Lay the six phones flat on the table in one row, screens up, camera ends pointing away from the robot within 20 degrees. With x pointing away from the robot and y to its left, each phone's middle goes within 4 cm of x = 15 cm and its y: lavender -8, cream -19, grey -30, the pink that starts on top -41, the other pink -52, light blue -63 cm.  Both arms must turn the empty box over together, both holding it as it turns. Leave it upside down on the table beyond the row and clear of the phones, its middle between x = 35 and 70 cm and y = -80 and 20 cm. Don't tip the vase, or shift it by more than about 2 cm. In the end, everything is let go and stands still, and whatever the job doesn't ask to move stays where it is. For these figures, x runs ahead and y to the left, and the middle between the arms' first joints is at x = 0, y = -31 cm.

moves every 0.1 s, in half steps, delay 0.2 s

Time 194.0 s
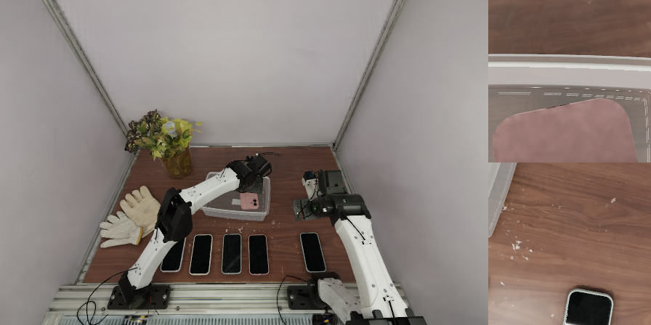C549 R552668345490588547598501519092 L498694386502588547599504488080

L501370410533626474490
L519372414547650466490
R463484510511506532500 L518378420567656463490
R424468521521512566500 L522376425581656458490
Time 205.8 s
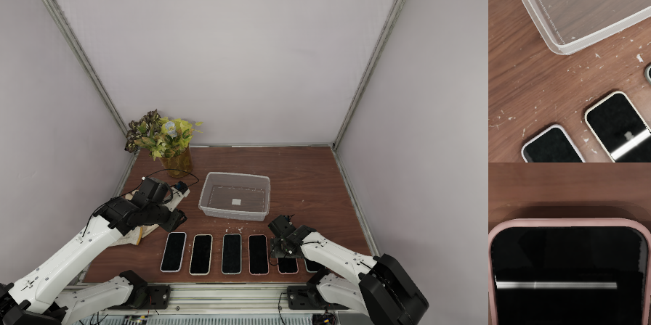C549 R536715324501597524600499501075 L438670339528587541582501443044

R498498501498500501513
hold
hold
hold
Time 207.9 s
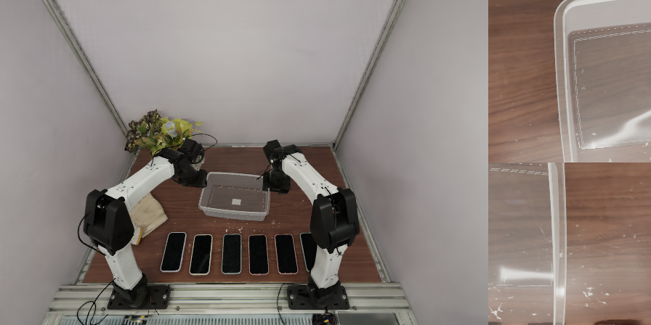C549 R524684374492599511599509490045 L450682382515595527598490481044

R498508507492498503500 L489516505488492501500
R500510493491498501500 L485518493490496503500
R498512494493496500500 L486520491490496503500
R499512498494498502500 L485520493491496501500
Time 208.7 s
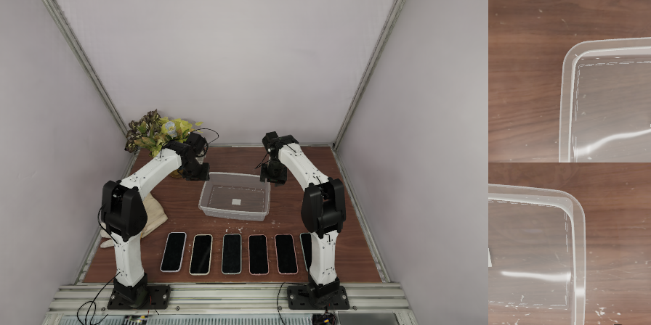C549 R522685381489599508599512489045 L450684389514596524599489488044

hold
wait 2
R500510510504500499500 L504510505502500499500
R497522520508500501500 L509516513506500498500
R497546520506500501500 L514538519508500497500
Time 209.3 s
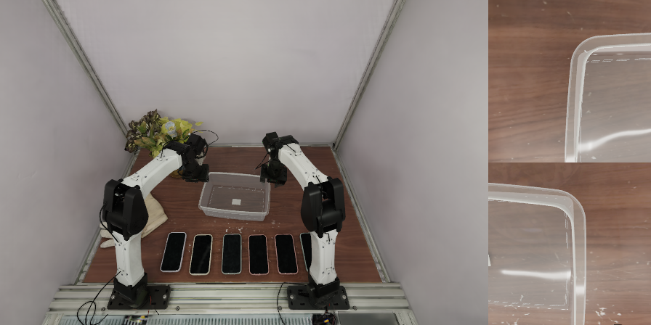C549 R522685381488599507599512489045 L449686388513597522599489489044

R499568516 L517558523506500498500
R500570507 L515558517502502499500
R500562503499500498500 L513550515
R498536501 L511530509500502500500
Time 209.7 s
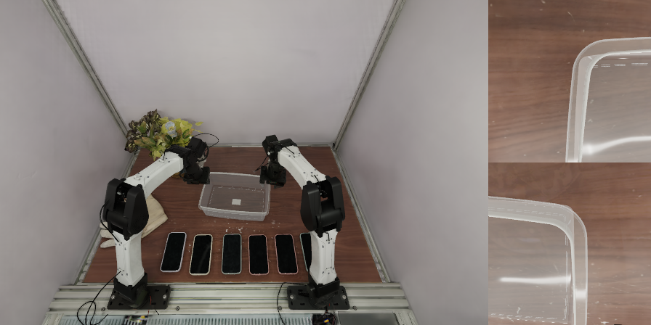C549 R522691382488599507599513489045 L450692389513597522599489490044

R498518501500500500500 L508514504
R500512497499500498460 L508506504502502499460
R500510497499500498460 L508504504502502499460
R500510497499500498477 L507504502502502499477
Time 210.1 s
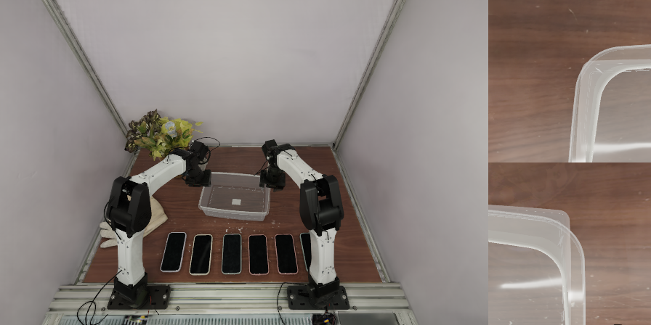C549 R522696382488599507599512489034 L450697390513597521599489490034

R499510496497502500492 L507504502502500499491
R499510496497502500492 L507504502502498499491
R499510496497502500492 L507504502502498499491
R501502492 L504498499500496500491
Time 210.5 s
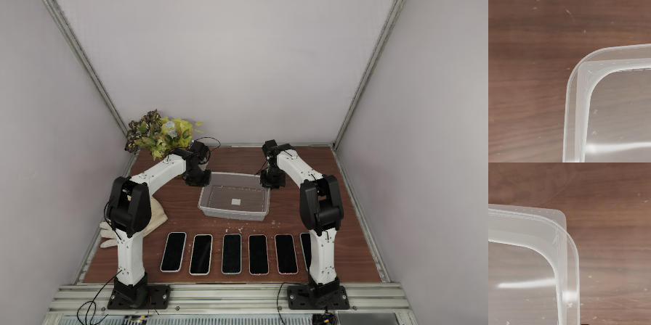C549 R522696382489599507599512491009 L450697390513597521599489488009

R502496489494502499492 L502490499
R504474495500502497492 L501470504504494499491
R504454502506500498492 L503446510510492500491
R509430519523498498492 L510422520526490498491
R510412535539496499492 L517400530541486495491
R517400544556492499492 L525386534560482494491
R527388550567488500492 L533374535570480491491
R531392552573488501492 L538380534576478492492
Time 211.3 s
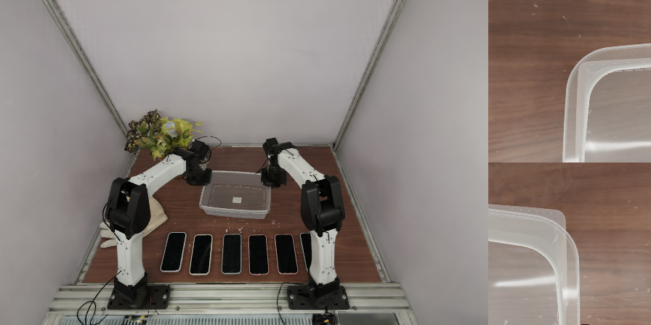C549 R523694383490599509599511492009 L451694390513596524599490488009

R528398559573486501492 L540386538577478491492
R527406564577484503492 L540396538580476491492
R525406568581482505492 L539394541583476491492
R527402567585482507492 L543390538586476492492
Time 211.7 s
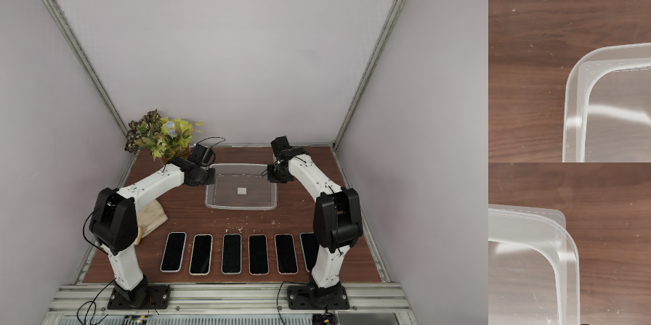C549 R529683388490592537599510502009 L457684389511585552599491492009

R526394570590480508492 L543384535591476493492
R522392568591480510492 L541384532591476493492
R517390564593480512492 L537384527591476493492
R516392560593480512492 L535388524591478493492
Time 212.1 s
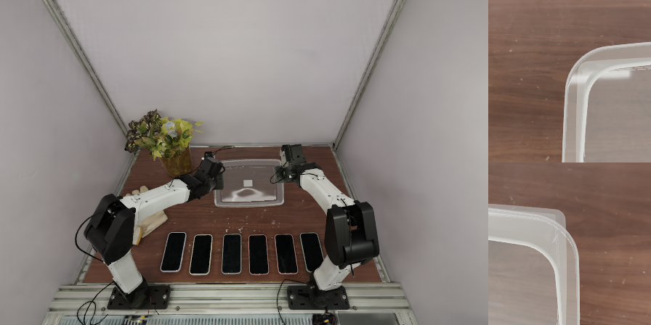C549 R537681393486578561599508512009 L464682389507566575600494497009

R518392556595480512492 L537394520590480491492
R524408547591484510492 L539416516583484491492
R524424537583488509492 L540434511577486491492
R516446528570490508492 L529456506564490493492
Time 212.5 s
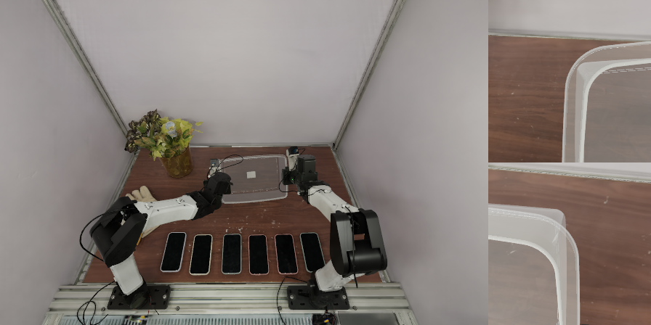C549 R542679398479555581598507521009 L470679390500538592600497501009

R507466522558492508492 L518472504554492495492
R499480513539494509492 L510480500536496498492
R499492506522496506492 L507488500523498501491
R497490502514498505492 L504486499514500499492
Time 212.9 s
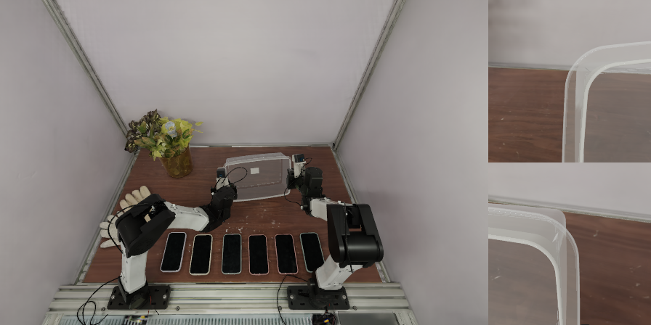C549 R546682401475534591597504525009 L474682390497516599600499503009

R497488500508498504492 L504486499509500499491
R499488498506498505492 L504486499507500500492
R499488498505498504492 L504484499506500498492
R497488500505498504492 L504484499506500498492
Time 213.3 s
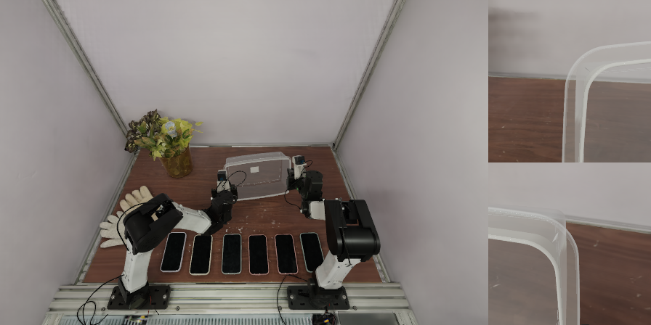C549 R546682401474529592597503526009 L474683390496510599600499504009

R497488500505498504492 L504484499506500498491
R497488500505498504492 L504486499
R497488500 L504486499
R496488501 L504486499
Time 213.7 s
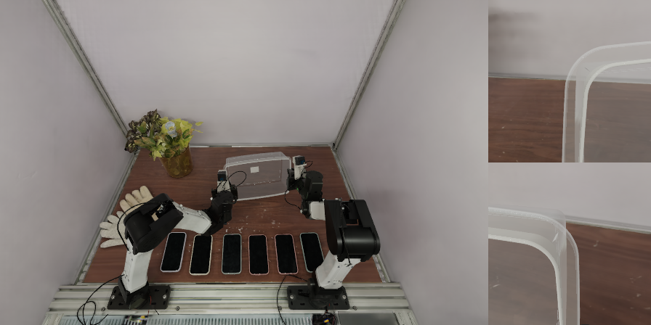C549 R546683401474528592597503526009 L474683390496510599600499504009

R496488501 L503488500
R496490501 L503490500
R496494501 L501492502
R496494501 L501494502
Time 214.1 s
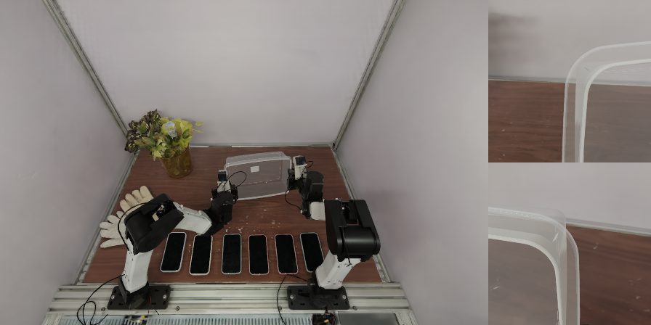C549 R546682401474527593597503526009 L475682390496508600600500504009

R496496501 L501494502
R497496500 L501494502
R497496500 L501494502
R497496500 L501496502
R497496500 L501494502
R498496501 L501496502
R498496501 L501496502
R498496501 L501496502
R498496501 L501496502
R498496501 L501496502
R498498501 L501498502
R498500501503500500492 L501502502
R498506501 L501508502
R498514501501500502492 L501514502
R501514502 L501514502
R502514499 L500512500
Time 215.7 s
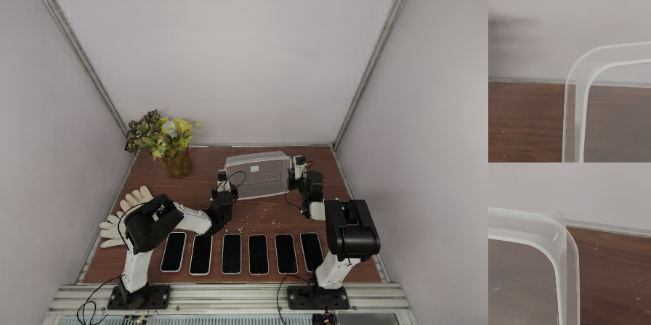C549 R546682401474526593596503526009 L474682390496508600600500504009

R502510499 L502508499500502497526
R500508497 L502508499500502497525
R503508498 L502512499498502501519
R511502502502506493492 L499524498494500512500
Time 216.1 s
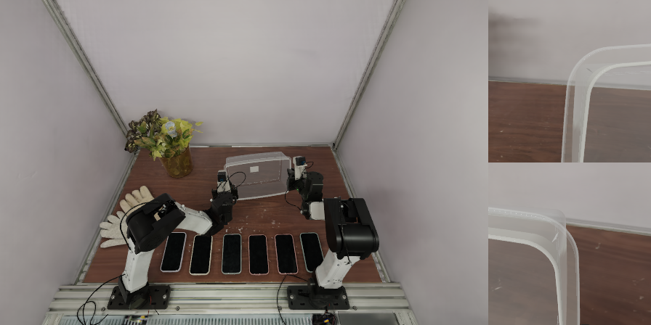C549 R545683401472527592596506527009 L475681390496506600600496504023

R514502505504506492492 L499530498492500516500
R514502505504506492492 L499530498492500516500
R512502503501506492492 L490572483452504525500
R508500501501506492492 L480612465415506533500
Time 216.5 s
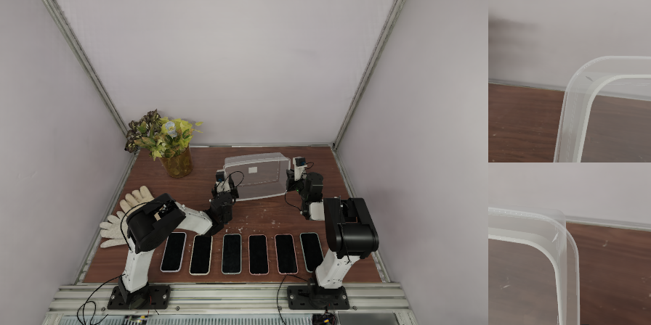C549 R545684401470527592596508528009 L475680390496504600600492504033

R507500500501504494492 L462586438376502526500
R506502501 L449538416353494516500
R504502499 L452484424345490504500
L449448431333486498500
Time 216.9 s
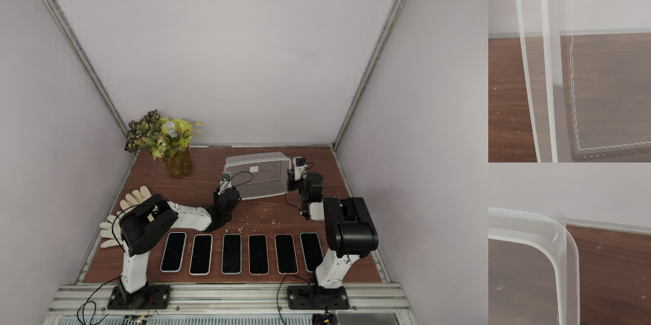C549 R546683401473526593596506527009 L476692388499536593600505499033

L461428457356488493500
R496504498 L473416480380488488500
R496504498 L474446482410490492500
R493504498 L475482476440492496500
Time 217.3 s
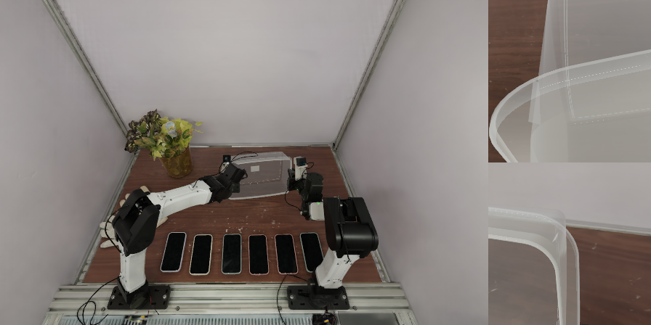C549 R547683401475525593597505524009 L478683391501570571600501498033

R492502496 L473516456461496504466
R490504497497494500492 L472528461476496508466
R490506497 L487520475484498502486
R496512495494498505492 L498512487491496494491
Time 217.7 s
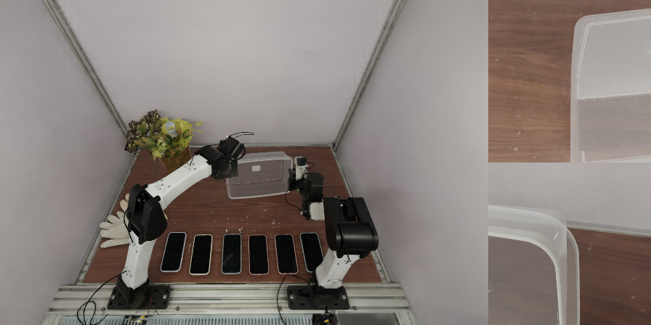C549 R547683402476525594597503524009 L476676392500586551600499501012

R496512495494500505492 L499510488490496493492
R496512495494498505492 L499510488490496493492
R498512497494500505526 L499510488490496493492
R496512495494500505526 L499510488491496494492
R498510497494500502520 L500508490492496496492
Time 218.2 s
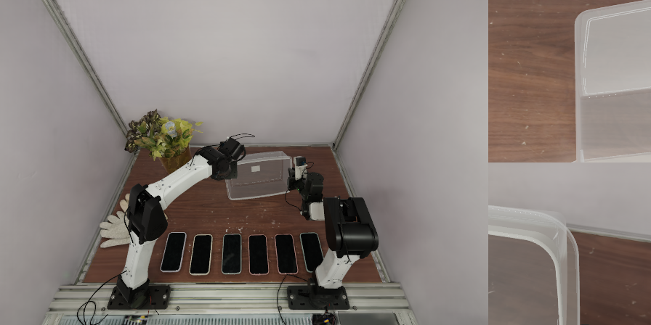C549 R547682402475524594597502526011 L475677391499587550600501501009

R504496502 L500506493
R506486505508504497500 L500504493
R506482508509504496500 L501504494498504504492
R508526484473502490500 L501504494498504504492
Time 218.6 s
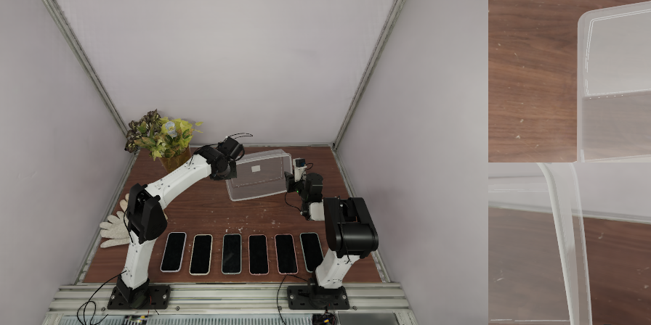C549 R546686400472529592596507527033 L475677390501588548600497505008

R508570460434500484500 L500504497
R510560439401496476500
R512534425380494468500
R510494433381492466500
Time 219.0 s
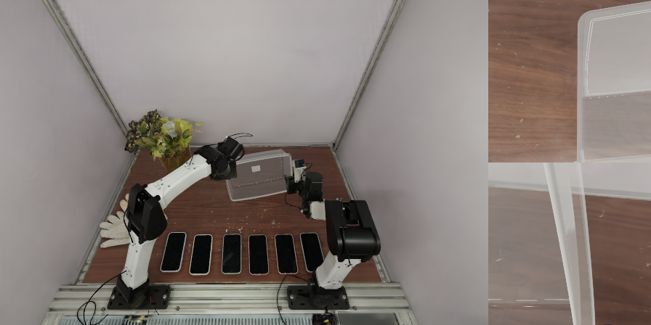C549 R546689398473539588596508526033 L475677390501588547600497505008

R512476435377490464500
R507472462398492468500
R505480486420492475500
R505504484444494481500
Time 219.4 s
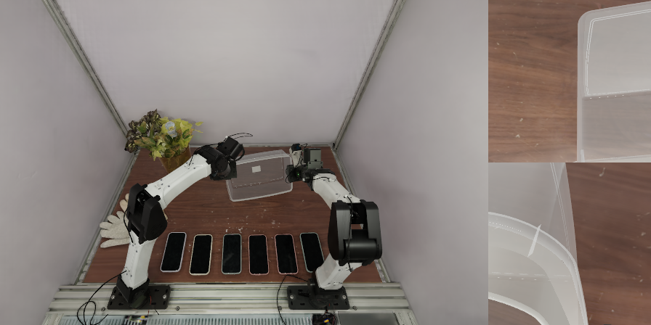C549 R546681400479574564597507524033 L475677390501588547600497504008

R506526471465496489500
R507528472480498493467
R504518485489498495467
R504514492492498496486 L497502500
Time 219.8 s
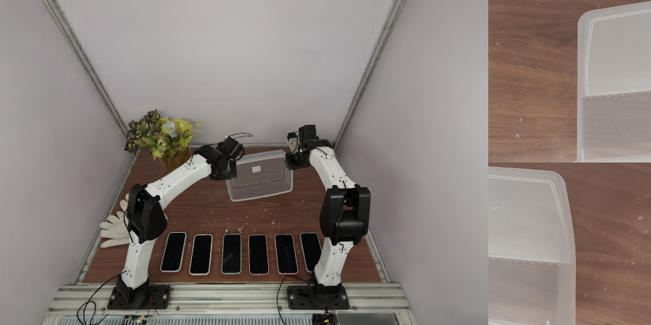C549 R546676402483587546597506524024 L475677390501588547600497503008

R496510495493502508490 L496504501
R492508496493502510491 L496504501
R491508494493502510491 L496504501
R489502495495500511491 L496496501503498500492
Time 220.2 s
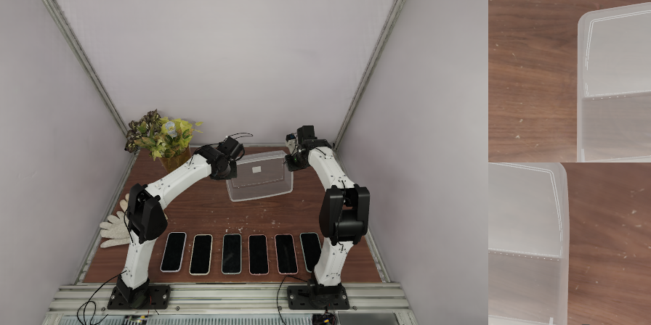C549 R547677401488588545596499527010 L475677390501588547600497503008

R489494498497500510491 L495490504504498502492
R489476508507500512491 L495474511514498502492
R487460517515500514491 L499458518524498502492
R488446531532500516491 L502446530538498502492
R487434544547498517491 L502434540551496502492
R487422554561498520491 L504428549561498502492
R489408563570498518491 L507420557567498503492
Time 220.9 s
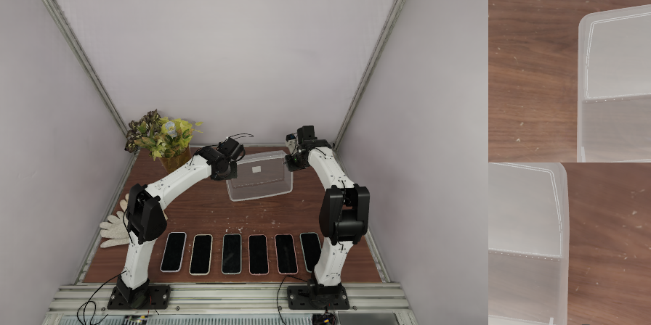C549 R547678402487588546596500527010 L475677391500586551600498503008

R488398568577496518491 L507412564573498501492
R489388573583496519491 L507404567576498502492
R487382574587494518491 L507400567580498501492
R485374575593494519491 L504394566584496500492
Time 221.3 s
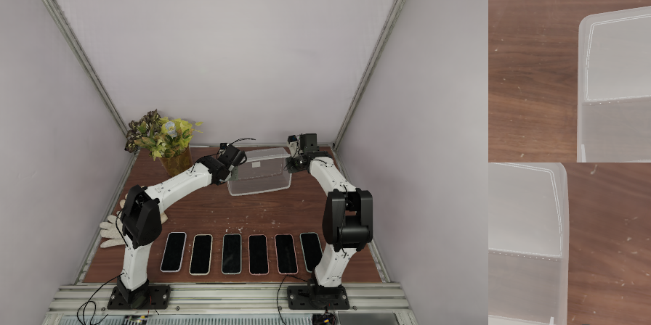C549 R547679405485579559596499526010 L476678394497577564600501503008

R485376571593492519491 L503394562583496499492
R486376565593492519491 L504396556583496499492
R486378559593490516491 L503400552580496498492
R484386556593490516491 L500406547580496498492
